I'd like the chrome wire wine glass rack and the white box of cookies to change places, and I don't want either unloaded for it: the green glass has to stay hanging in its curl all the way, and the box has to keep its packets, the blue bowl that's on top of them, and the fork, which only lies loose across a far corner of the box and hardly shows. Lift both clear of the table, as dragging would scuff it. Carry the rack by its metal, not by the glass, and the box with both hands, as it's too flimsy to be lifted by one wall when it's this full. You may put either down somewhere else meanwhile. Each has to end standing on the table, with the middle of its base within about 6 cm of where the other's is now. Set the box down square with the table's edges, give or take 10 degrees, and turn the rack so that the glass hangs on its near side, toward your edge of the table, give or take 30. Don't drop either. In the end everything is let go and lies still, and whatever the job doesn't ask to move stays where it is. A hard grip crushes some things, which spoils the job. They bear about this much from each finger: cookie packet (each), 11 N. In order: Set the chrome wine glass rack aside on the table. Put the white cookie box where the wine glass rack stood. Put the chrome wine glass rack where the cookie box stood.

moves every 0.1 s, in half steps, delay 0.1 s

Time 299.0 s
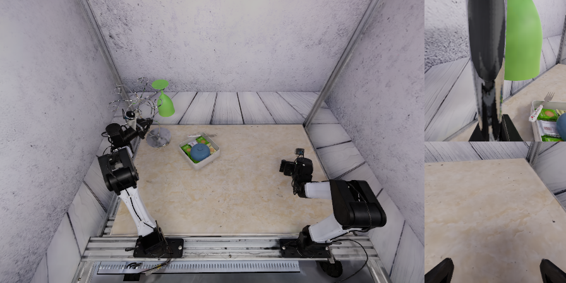C550 R611704382521551584597498476086 L423660422566491575575502434010

L484650503470494484490
L485642500470494484490
L485646500470494484490
L485640498470494484490
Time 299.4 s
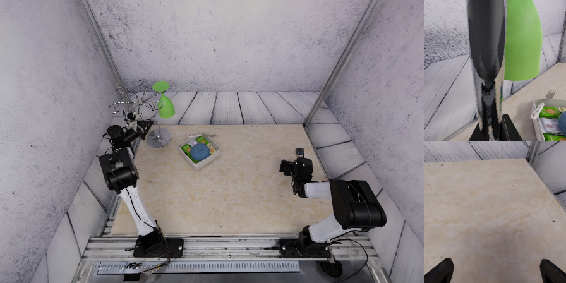C550 R611704382521551584597498476086 L423663422566491574575503434010

L487644498468494484490
L487644498468492484490
L487640498468492484490
L487644498468492484490
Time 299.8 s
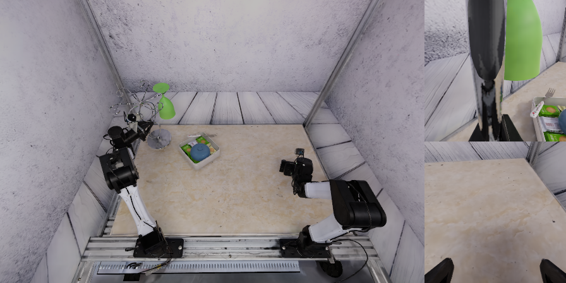C550 R611704382521551584597498476086 L423664422566491574575503433010

L485642498468492484490
L485646498468492484490
L485642498468492484490
L487644498470492484490
